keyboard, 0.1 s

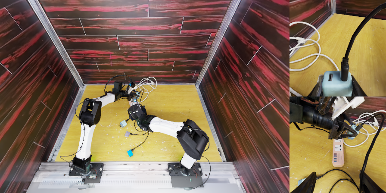R -71 725 476, -26 51 82, 95 -1 31, 73. L -68 785 659, 88 39 28, 31 -1 -95, 41. Camera 891, -1 78 63, 100 1 0

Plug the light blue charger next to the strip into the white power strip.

R> x1 L> x41
